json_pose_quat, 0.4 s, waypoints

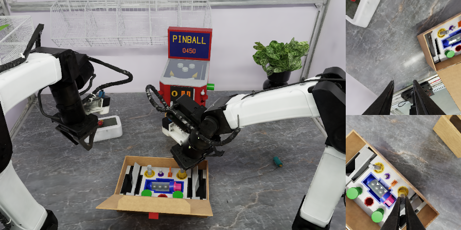R 234 -27 86, 34 27 -90, 61 -79 -1, 11. L 241 237 166, 7 -4 -100, -58 -82 -1, 36. Camera -357 22 678, 81 -3 -58, -4 -100 0
{"right": {"position": [0.234, -0.027, 0.086], "rotation": [0.076, -0.923, -0.312, -0.212], "gripper": 0.011}, "left": {"position": [0.241, 0.237, 0.166], "rotation": [0.009, 0.952, -0.303, 0.041], "gripper": 0.036}}

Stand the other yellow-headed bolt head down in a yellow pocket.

{"right": {"position": [0.237, -0.028, 0.075], "rotation": [0.067, -0.926, -0.311, -0.203], "gripper": 0.000}, "left": {"gripper": 0.037}}
